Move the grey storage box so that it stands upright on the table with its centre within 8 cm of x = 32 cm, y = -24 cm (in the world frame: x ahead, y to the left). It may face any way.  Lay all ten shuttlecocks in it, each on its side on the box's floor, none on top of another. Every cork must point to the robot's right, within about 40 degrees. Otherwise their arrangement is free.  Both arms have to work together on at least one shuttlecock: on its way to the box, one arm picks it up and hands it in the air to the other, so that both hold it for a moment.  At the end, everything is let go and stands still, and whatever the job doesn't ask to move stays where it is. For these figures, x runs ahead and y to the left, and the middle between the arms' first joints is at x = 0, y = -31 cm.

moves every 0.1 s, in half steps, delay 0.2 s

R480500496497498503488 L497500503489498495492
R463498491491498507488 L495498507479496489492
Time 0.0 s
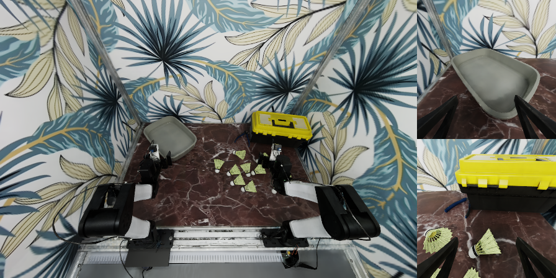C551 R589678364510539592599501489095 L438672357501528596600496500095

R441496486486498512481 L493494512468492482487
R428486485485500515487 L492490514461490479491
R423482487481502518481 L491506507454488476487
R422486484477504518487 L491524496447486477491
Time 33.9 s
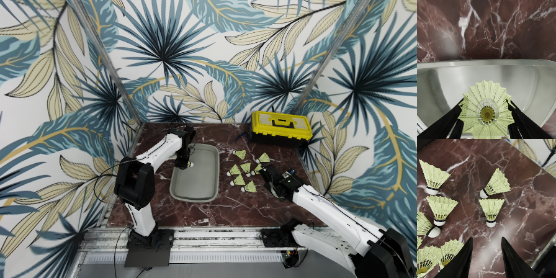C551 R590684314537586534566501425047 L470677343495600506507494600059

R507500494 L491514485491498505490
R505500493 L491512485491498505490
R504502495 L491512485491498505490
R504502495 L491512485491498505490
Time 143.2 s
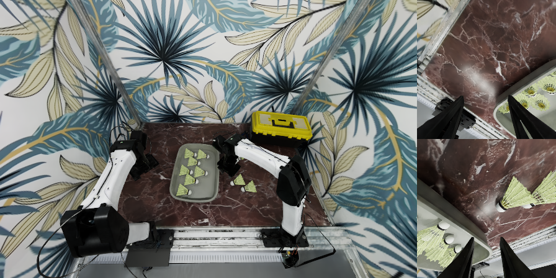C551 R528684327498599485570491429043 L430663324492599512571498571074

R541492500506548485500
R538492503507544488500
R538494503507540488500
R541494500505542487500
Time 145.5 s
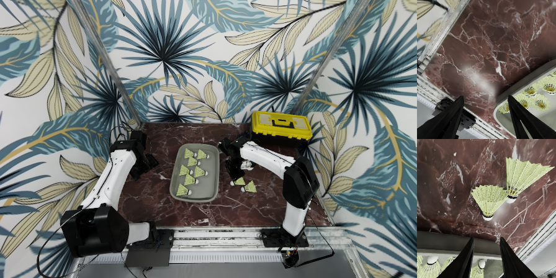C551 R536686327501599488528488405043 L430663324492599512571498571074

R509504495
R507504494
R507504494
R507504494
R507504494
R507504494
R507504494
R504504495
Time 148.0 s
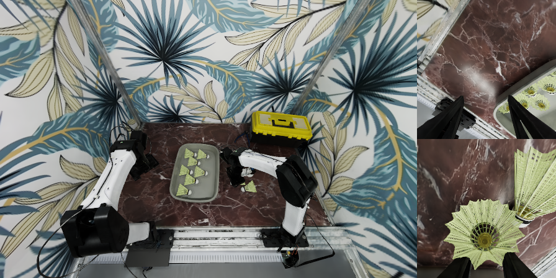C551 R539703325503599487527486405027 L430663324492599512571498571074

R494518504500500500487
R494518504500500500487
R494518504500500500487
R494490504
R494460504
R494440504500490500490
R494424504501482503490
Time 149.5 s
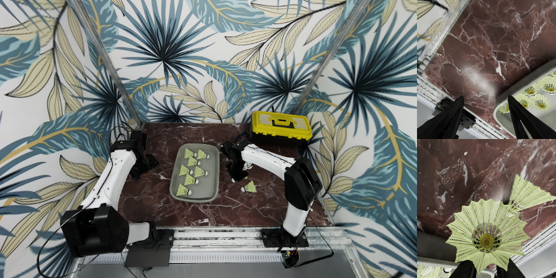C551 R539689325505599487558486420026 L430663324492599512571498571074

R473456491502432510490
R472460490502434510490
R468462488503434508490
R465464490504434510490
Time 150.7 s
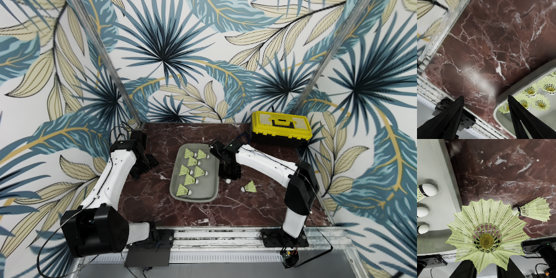C551 R526679318505600492600494494026 L430663324492599512571498571074

R457500488500434504490
R457500488500434504490
R456500490500434504490
R456500492499434506490
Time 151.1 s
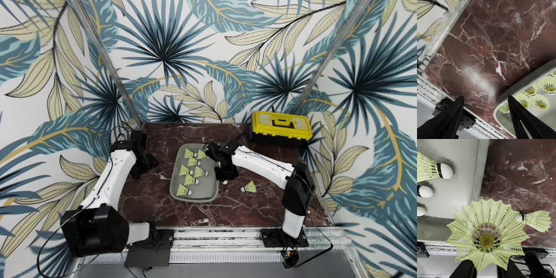C551 R521679315506600494596496526026 L430663324492599512571498571074

R456500492499434506490
R456502490499434506490
R455502487501434507490
R453502487501434507490
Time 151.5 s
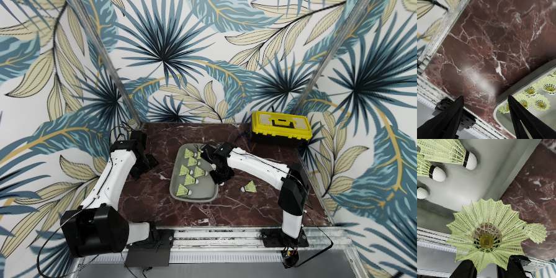C551 R517679313506600495587498549026 L430663324492599512571498571074

R453504489501434507490
R449504491501434507490
R449506491501434507490
R449506491501434507490
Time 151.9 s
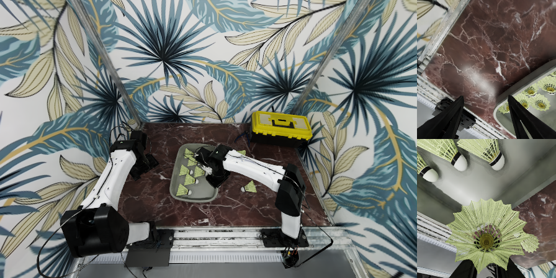C551 R513680310506600496569498572026 L430663324492599512571498571074

R450508490501434507490
R450508490501434509490
R450510490501434509490
R447512491501436509490
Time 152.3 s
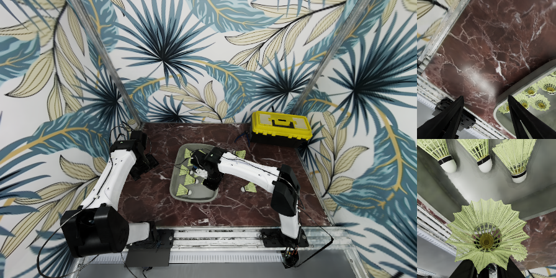C551 R510681308506600498546499589025 L430663324492599512571498571074

R455508494501450509490
R457508495501454509490
R461508494501458509490
R458508495501458509490
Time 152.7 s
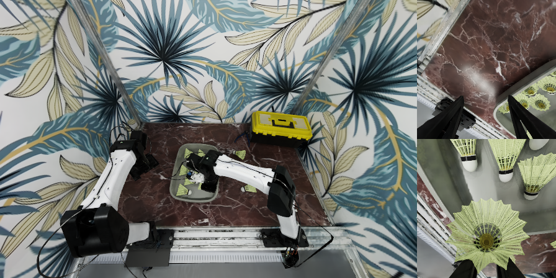C551 R507682307506600499522500598025 L430663324492599512571498571074

R461508494501466509490
R461508494501466509490
R462510492501464509490
R460512492499462506490
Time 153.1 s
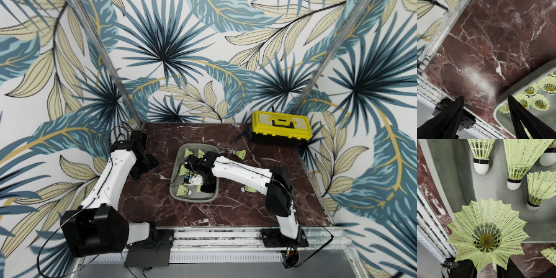C551 R505683306505600500509500600025 L430663324492599512571498571074

R464510493499470506490
R467506495499478506490
R474502495499486508490
R475500498499488508490
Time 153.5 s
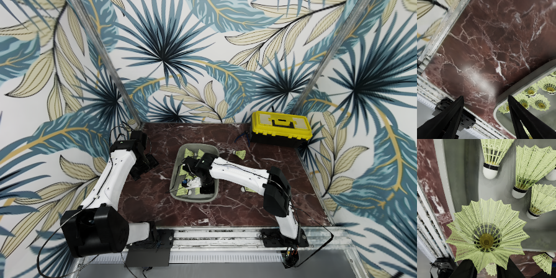C551 R504685306505600501497499600025 L430663324492599512571498571074

R475500498499490508490
R476500496499492508490
R476500496499492508490
R476500496499492508490
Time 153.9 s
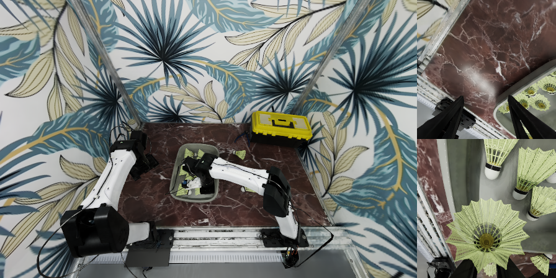C551 R504685306505600501496499600025 L430663324492599512571498571074

R476500496499492506490
R476500496499494506490
R476500496499494508490
R476500496499494508490
R476500494499494508490
R477500497499494506490
R478500495499494506490
R478502495499494506490
R476502494497494507490
R476500494497494507490
R476500494497494507490
R478500495499494506490
R478500495499494506490
R478502495499494506490
R478502495498494506490
R478502495498494506490
R476500494497494507490
R478528491497496507490
R479554487497498507490
R482572486497500507490
R480572485497500507490
R469554491497500512490
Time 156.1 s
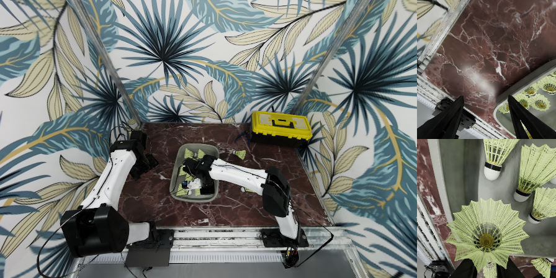C551 R505690305506600501496500600025 L430663324492599512571498571074

R466544494499498513490
R468536493498498510490
R473534491496498509490
R476528490495498507490
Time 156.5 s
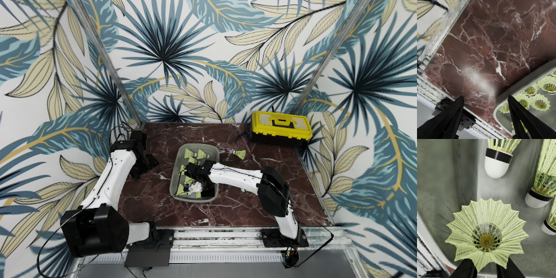C551 R504697306505600502496498600025 L430663324492599512571498571074

R479526487495498507490
R479520487495498507514
R481516488495498507512
R481512488496496505509
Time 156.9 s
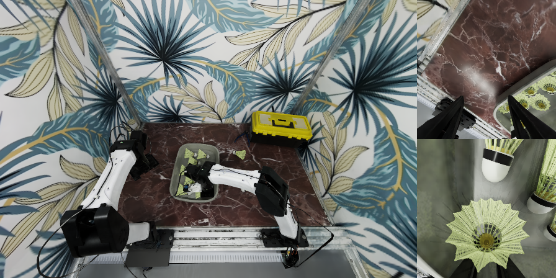C551 R504699306504600502497498600032 L430663324492599512571498571074

R481512488494496504500
R482512486494496504500
R482512486494496504500
R482484486494496504500
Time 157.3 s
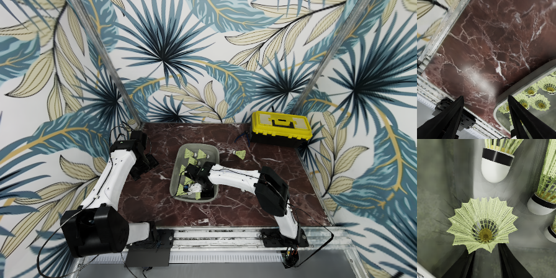C551 R503699306504600502497498600037 L430663324492599512571498571074

R482458486494496504500
R488422497498502506500
R494394508499506506500
R516404529501510507505
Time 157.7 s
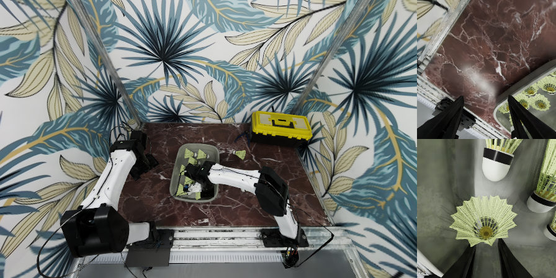C551 R503696306504600502497498600037 L430663324492599512571498571074

R533418549504514506505
R544438560506516507500
R545458567507516505500
R538468568508514506500
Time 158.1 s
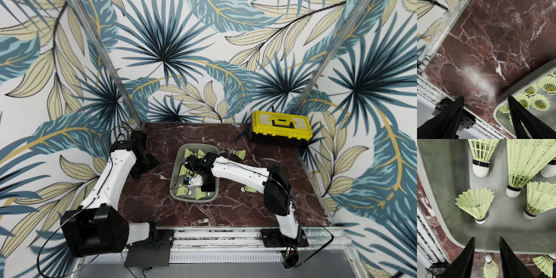C551 R507686313504600503505497600041 L430663324492599512571498571074

R535472567509512508500
R534474569509510508500
R532474572511510509500
R531476574513510510500
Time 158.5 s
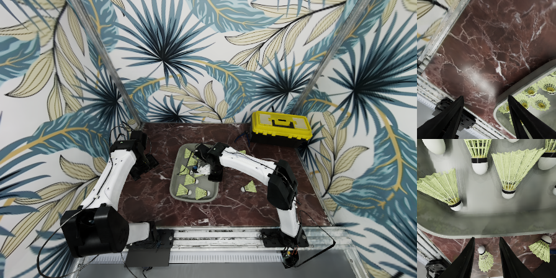C551 R516684324507600505516494599041 L430663324492599512571498571074

R532478579514510508500
R529476580514508508500
R526476581514508508500
R526480583514508508500
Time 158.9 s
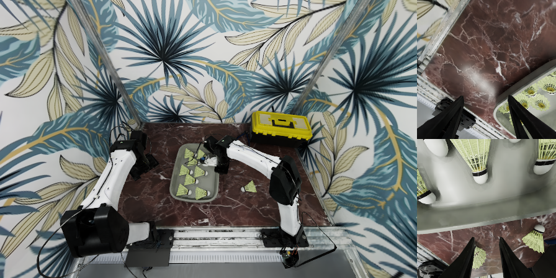C551 R525684335508599508526490596041 L430663324492599512571498571074

R527488583513508505500
R528496582512508503500
R530504582510510502500
R533506581508510501500
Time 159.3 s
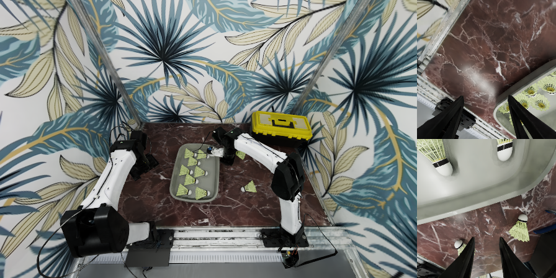C551 R532681347508599513534485593041 L430663324492599512571498571074

R533506581508510501500
R530506578509508499500
R526510567509506499500
R519510558506504501500
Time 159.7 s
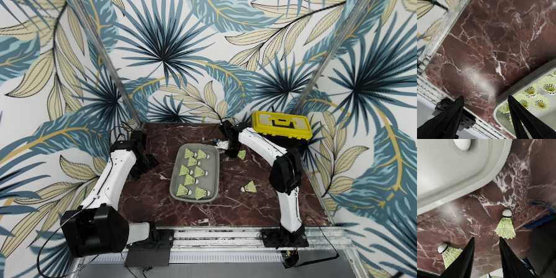C551 R541682361511598517544480588041 L430663324492599512571498571074

R514510549506502501500
R505508539504500502500
R501508533504500502500
R500510530
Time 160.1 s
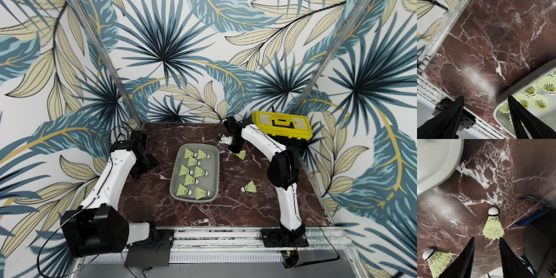C551 R545683366514597518547478585041 L430663324492599512571498571074

R499510528503498503500
R498512525503498503500
R499510528503500503500
R498510530
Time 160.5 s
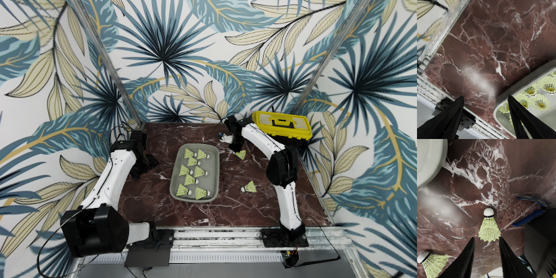C551 R547684368515597518548477585041 L430663324492599512571498571074

R496510531506498502500
R494508524
R490506519
R486504518505496504500
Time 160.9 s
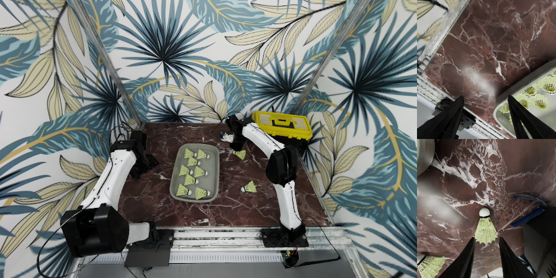C551 R548685370516597518550477584041 L430663324492599512571498571074

R486504518505496504500
R486504518504496506500
R486504518504496506500
R484504517504496506500
R484504517504496506500
R484504517504496506500
R484504517504496506500
R484504517504496506500
R487504514502496505500
R490502509
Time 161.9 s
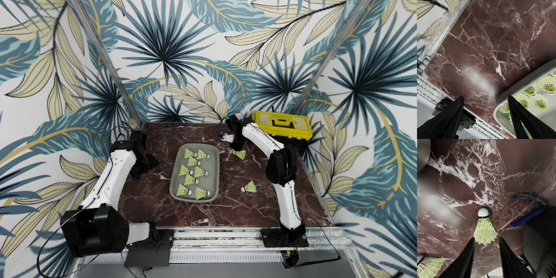C551 R548686372515597519549476583041 L430663324492599512571498571074

R494500504
R495500502
R496500500
R496502500
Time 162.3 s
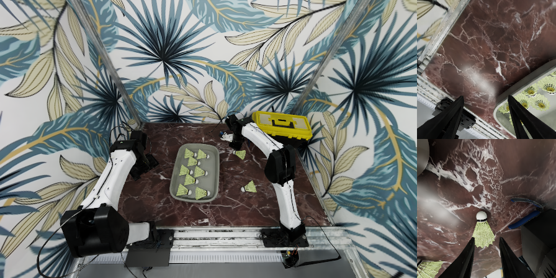C551 R547686373515597520549475584041 L430663324492599512571498571074

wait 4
R495528502
R492554503499502502500
R492574503
R496582500
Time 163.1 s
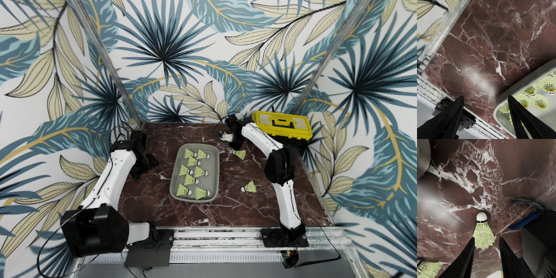C551 R547689374514597520549475584041 L430663324492599512571498571074

R497570503
R498554506
R497540507
R499534506
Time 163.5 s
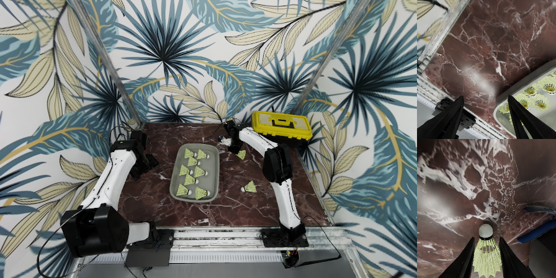C551 R546699374514597519549476584041 L430663324492599512571498571074

R502530501
R503530497
R506526496
R506524496
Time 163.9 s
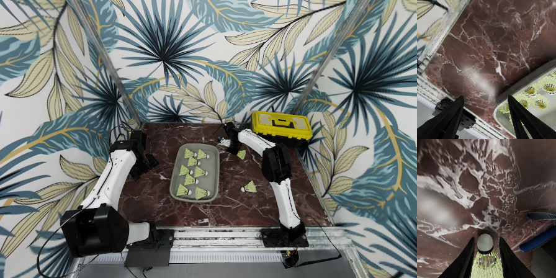C551 R546702375514597521549475584041 L430663324492599512571498571074

R507524494
R507526494
R506522492496502498471
R504520491496502498471
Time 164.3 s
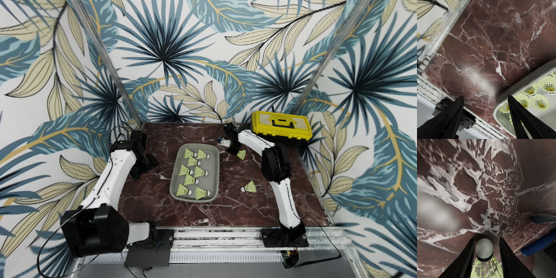C551 R546704376513597521549475583041 L430663324492599512571498571074

R506518492496502498484
R507518490496502498488
R505518489496502498488
R505518489496502498488
